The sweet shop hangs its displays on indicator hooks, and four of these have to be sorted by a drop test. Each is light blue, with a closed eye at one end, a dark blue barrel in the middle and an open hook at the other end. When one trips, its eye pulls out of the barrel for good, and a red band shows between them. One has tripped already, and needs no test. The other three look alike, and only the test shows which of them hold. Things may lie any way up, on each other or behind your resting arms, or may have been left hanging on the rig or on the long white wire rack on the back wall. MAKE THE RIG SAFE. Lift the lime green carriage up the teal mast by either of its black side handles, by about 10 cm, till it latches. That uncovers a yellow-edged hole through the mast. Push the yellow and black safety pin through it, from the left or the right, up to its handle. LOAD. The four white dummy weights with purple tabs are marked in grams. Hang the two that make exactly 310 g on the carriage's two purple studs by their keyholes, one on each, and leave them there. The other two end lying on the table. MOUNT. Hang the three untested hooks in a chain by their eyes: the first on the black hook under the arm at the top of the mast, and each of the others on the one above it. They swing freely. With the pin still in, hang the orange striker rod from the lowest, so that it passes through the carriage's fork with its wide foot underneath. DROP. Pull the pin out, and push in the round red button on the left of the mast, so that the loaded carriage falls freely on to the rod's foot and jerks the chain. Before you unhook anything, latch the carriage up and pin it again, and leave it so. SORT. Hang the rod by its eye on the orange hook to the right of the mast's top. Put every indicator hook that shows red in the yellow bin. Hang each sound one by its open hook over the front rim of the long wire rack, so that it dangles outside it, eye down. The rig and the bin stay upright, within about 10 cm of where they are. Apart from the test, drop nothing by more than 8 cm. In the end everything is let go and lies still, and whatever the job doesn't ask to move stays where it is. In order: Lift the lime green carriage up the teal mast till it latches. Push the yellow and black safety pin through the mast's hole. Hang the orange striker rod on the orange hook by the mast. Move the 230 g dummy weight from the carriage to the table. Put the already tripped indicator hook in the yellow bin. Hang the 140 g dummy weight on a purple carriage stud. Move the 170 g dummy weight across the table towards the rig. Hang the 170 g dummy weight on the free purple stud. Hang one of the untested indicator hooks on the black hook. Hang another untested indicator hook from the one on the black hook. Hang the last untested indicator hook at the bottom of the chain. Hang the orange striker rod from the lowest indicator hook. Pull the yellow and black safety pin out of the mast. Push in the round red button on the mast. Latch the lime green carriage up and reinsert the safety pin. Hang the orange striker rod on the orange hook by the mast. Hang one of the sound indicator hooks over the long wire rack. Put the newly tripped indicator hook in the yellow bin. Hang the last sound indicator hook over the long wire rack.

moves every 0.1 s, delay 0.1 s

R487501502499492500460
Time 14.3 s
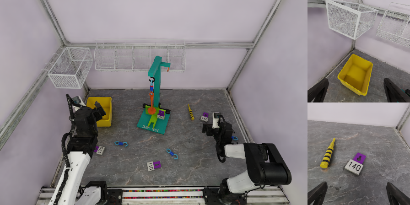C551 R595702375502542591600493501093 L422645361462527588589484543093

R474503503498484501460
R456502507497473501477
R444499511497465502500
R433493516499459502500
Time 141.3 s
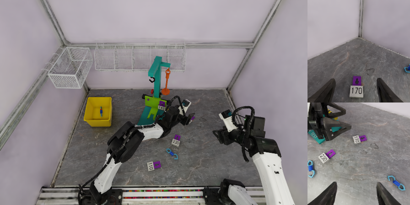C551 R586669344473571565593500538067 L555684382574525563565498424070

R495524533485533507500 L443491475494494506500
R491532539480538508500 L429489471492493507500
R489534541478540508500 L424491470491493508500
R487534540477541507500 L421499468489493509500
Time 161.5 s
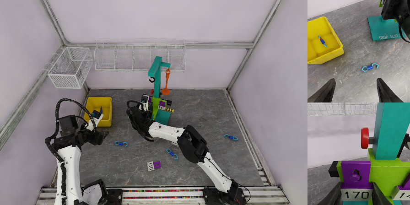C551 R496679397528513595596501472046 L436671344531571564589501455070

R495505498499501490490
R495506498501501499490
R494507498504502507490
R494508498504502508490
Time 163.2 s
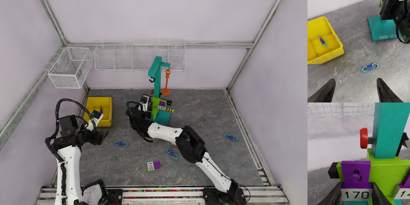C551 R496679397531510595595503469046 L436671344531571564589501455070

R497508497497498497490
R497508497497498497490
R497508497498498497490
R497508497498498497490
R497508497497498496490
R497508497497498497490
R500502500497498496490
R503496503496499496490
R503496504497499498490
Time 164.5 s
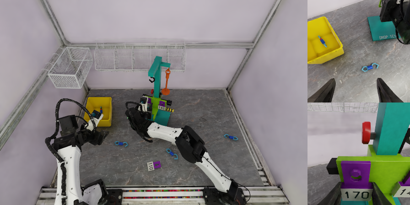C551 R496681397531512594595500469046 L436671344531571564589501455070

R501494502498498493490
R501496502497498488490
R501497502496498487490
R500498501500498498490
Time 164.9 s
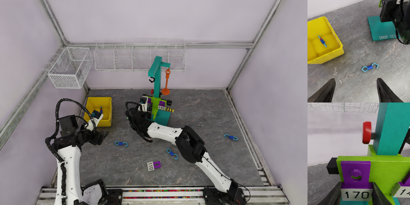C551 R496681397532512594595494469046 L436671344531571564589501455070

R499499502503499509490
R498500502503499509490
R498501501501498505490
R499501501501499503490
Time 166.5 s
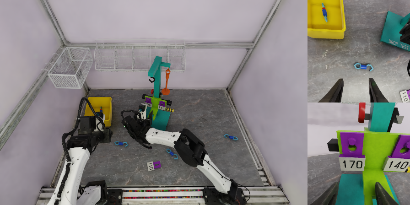C551 R495687385530516594595495470057 L442681343512582556599484502042

R578463473494513525500 L501527501485454490500
R596471476491519522500 L502525500485454490500
R593481474488519525500 L503521500486454491500
R587490474485518528500 L505518501486455492500
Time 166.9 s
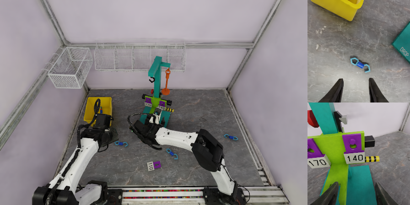C551 R515682373535529589591509461057 L446692343502591542588479542042

R585495474482519530500 L506519500485456492500
R584500478480521530500 L506521499484456492500
R582503481479522531500 L506521498484457493500
R580508484479523530500 L507520498484460494500
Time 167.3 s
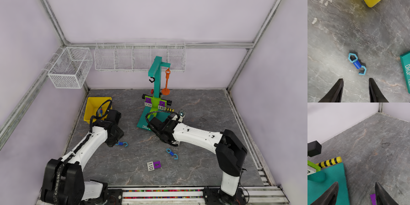C551 R545684364544554572576520438057 L450700345496597523559483579042

R578512485479523529500 L507519497485463494500
R575515489480524529500 L506516496487469495500
R572517490480524528500 L504514496488474495500
R570518493482526528500 L502509496490482497500
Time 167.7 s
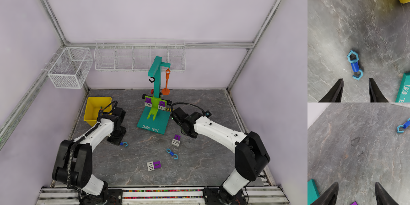C551 R569690361548574548552520417057 L453706346497599511534491593042

R568518495484526527500 L500506497492487499500
R568519495487527526500 L499503495494492500500
R568522496488527524500 L497501494495495501500
R564523497490526522500 L496500494495497501500
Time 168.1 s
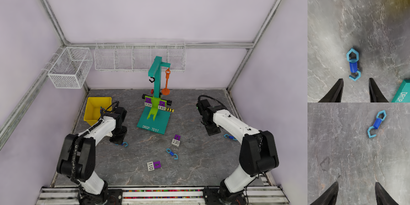C551 R595698359542589518515513402057 L454708347499600507524494597042

R560520500494525520500 L496500494495498502500
R551510504499521517500 L496500494495498502500
R545505505502518514500 L495500493495498502500
R533499506504512511500 L496500494496498502500
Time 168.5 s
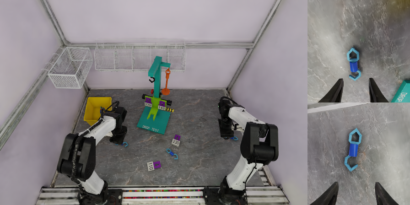C551 R616709355530595495483500401057 L455708347499600505523495597042

R525496506505509508500 L496500495497499502500
R514491508506504506500 L497500498
R508488510506501505500 L497500499
R505486511507500504500 L498500500
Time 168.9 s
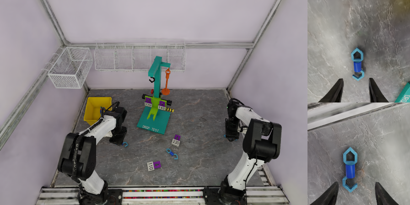C551 R623712354524597491473498404057 L454708345498600502522499598042

R505486511507500503500 L498500501
R505486510506500503500
R505486510506500503500
R504487509506500503500
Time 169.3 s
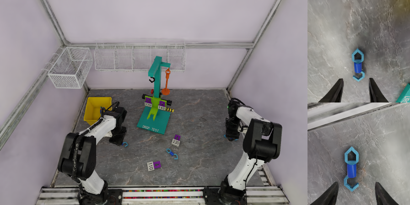C551 R623712355523597492472499404057 L454708345497600502522499598042

R502490505504499502500
R500493502
R500493502
R500493501
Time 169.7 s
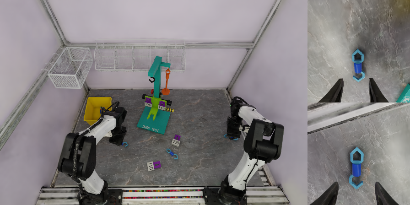C551 R624711356521598495473501404057 L454708345497600502522499598042

R501495501
R501498500
hold
hold
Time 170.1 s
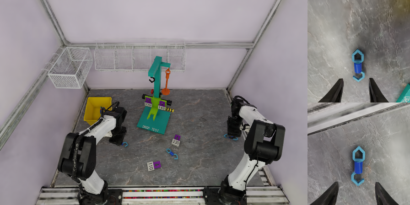C551 R624709357521598497473503404057 L453708345497600502522499598042

hold
R504505497499501499484
R508509496499501499484
R511513495499501499491
R512516494
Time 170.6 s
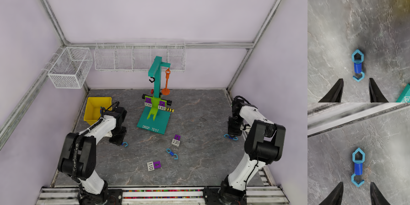C551 R625709357521598497472503404042 L454708345497600502522499598042

R508520494
R504521496
R501522497
R500520497
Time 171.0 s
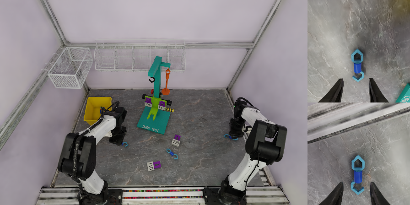C551 R627711356521598498472504404042 L454708345497600502522498598042

R500521496
R500522496
R500524495497500500500
R500524494496500500500
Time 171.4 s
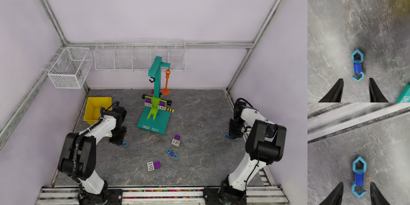C551 R628713356522598499472505404042 L454708345497600502522498598042

R500520495497500500500
R500517495497500500500
R500515495497500500500
R500515494496500501500
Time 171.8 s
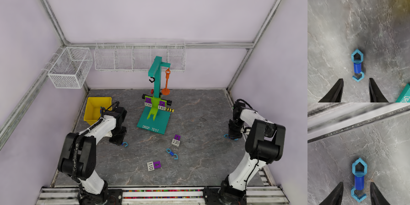C551 R628715356522598499472505404042 L454708345497600502522498598042

R500515494496500501500
R500515494496500501500
R499513494496500500500
R499508496
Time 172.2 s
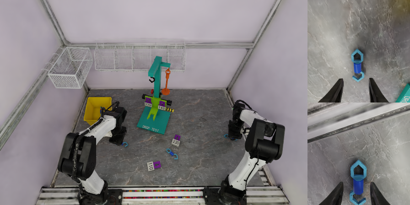C551 R628718355521598497472503404042 L454708345497600502522498598042

R500502499
hold
hold
R500500500500500499466
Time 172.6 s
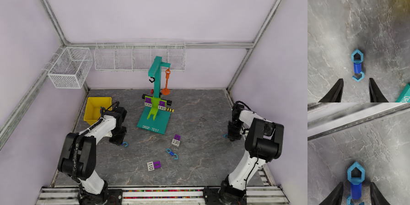C551 R628718355521598496472502404042 L454708345497600502522498598042

R500500500500500500466
R500500500500500500482
R500500499500500500494
R500500500500500500494
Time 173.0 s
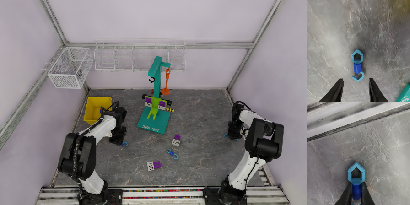C551 R628718355521598496472502404015 L454708345497600502522498598042

R500500500500500500494
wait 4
R496489498499500500490
R492478497498500501490
R482463506505496499490
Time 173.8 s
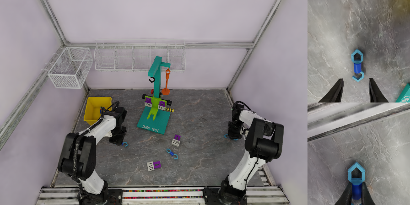C551 R627718354521598494472500404015 L454708345497600502522498598042

R473450519513492496490
R462441527525484492490
R457440528532478490490
R454445520534475490490
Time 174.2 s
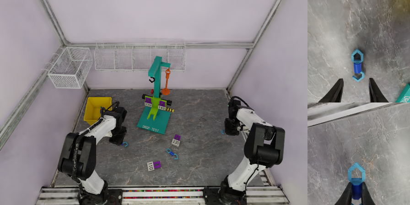C551 R619707358525597509483513402015 L454708345497600502522498598042

R454449519534474490490
R453448522535473489490
R452446524536473489490
R451443524538473489490
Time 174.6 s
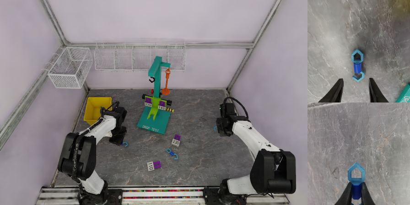C551 R600694360525585547517544412015 L454708345497600502522498598042

R450441524539473489490
R449438522540473490490
R447435522540473490490
R446432520541472491490
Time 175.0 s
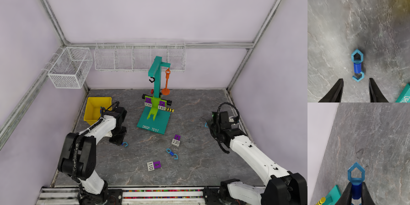C551 R586684363516567573542562434015 L454708345497600502522498598042

R444430518542472491490
R443429515543471492490
R441427512544470493490
R439426509545469493490
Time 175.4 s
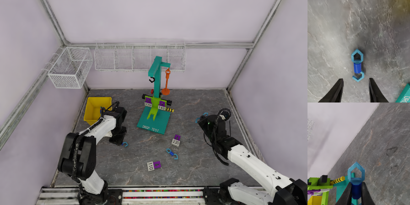C551 R569673367494538592565571475015 L454708345497600502522498598042

R436424505545468494490
R434426502545467494490
R435429499544466493490
R435431496544466493490
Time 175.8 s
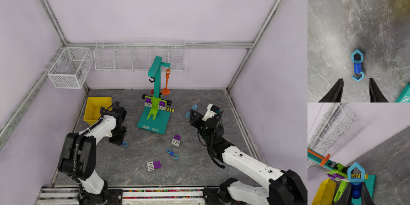C551 R554663371473514595573568511015 L454708345497600502522498598042

R435433492544465493490
R434432490544464493490
R434427489546464494490
R435425488546464495490
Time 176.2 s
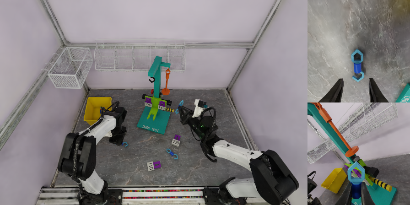C551 R536658374445496583570552549015 L454708345497600502522498598042

R437431486545464495490
R442438486542466495490
R447445486539468495490
R456452486534473496490
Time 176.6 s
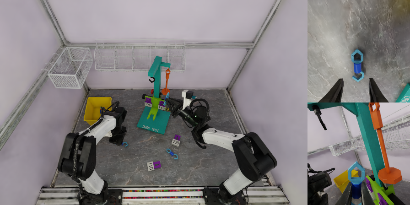C551 R518646378422478559553528580015 L454708345497600502522498598042

R463458487530477496490
R474464487524482498490
R481468489519487500490
R488475488514491501490
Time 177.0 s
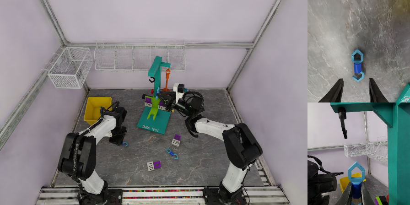C551 R507638380412472538537509593015 L454708345497600502522498598042

R493480488512493501490
R495481487510494502490
R496481488510495502490
R497480488509496502490
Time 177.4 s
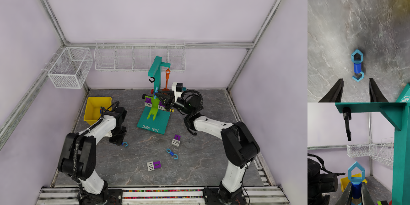C551 R506638380410472534533505594015 L454708345497600502522498598042

R497480489509496502490
R497482490508497502490
R499487492506498502490
R500493495503499501490
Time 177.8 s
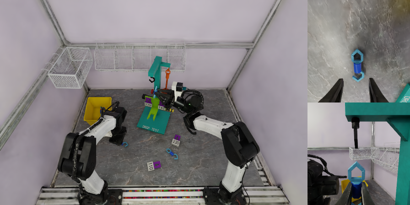C551 R505633378410468529530499595015 L454708345497600502522498598042

R501497498
hold
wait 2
R489500508498502500490
R476502516497503500490
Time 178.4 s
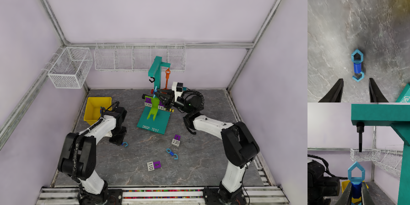C551 R504633377409467527530498595015 L454708345497600502522498598042

R467501520496503500490
R464509524494503498490
R476506520492503497490
R487497516493503497490
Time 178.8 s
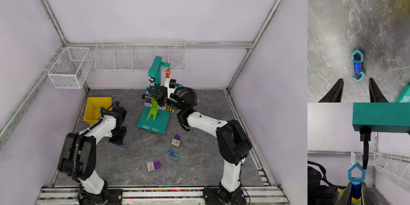C551 R494629380410466526528497596015 L454708345497600502522498598042

R497484510496503499490
R500475506498503500490
R501481504498503500490
R502487503498503500490
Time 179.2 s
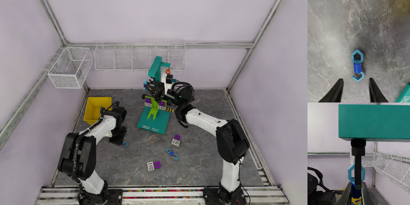C551 R493624382409467527529498596015 L454708345497600502522498598042

R502492502
R502494501
R502493501
R503492500
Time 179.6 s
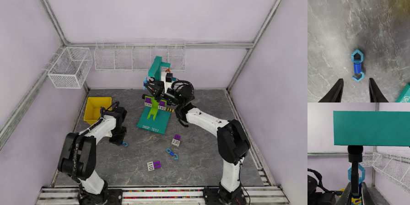C551 R493624382409468528530499595015 L454708345497600502522498598042

R503492500
R502493500
R501496500
hold
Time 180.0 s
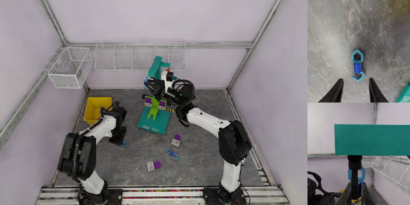C551 R493622382410467529531499595015 L454708345497600502522498598042

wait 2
R503501500
R506501500
R508502499
R509503499
R507505498
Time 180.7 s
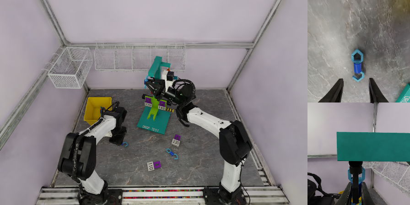C551 R494620381411466529532499595015 L454708345497600502522498598042

R505509500
R504510501
R504510501
R504510501
R504510501
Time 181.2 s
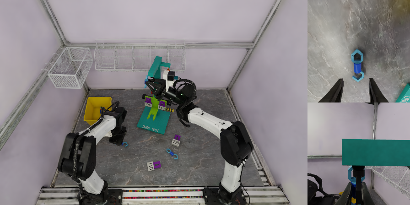C551 R494620381411466529532499595015 L454708345497600502522498598042

R503508501
R503504501
hold
hold
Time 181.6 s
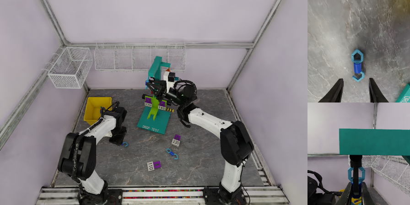C551 R495622381410467529531498595015 L454708345497600502522498598042

hold
hold
hold
hold
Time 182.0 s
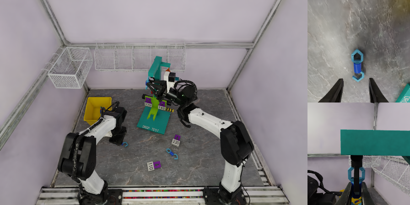C551 R495622381410467529531499595015 L454708345497600502522498598042

R501501500
R503501499
R504501499
R506498498
R506495497
R506493496
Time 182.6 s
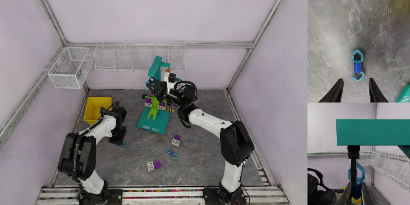C551 R496624381410469530531500595015 L454708345497600502522498598042

R506493495503500501490
R506494496503500501490
R506496496
R505497497
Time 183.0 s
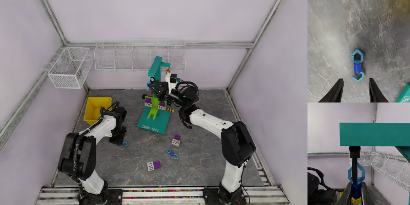C551 R497624381410468529531500595015 L454708345497600502522498598042

R504497497
R502495498
R502495498
R502495498
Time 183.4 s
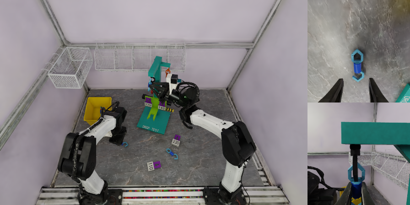C551 R498624381410468529531499595015 L454708345497600502522498598042

R501495498
R501496498
R501497499
hold
hold
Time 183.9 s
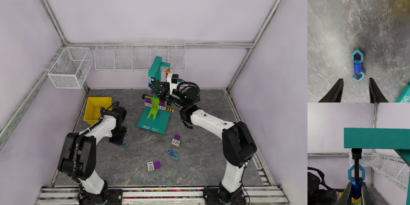C551 R499623380410467529531498595015 L454708345497600502522498598042

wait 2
R501501500
R502502499
R503504499
R504505499
R501505498
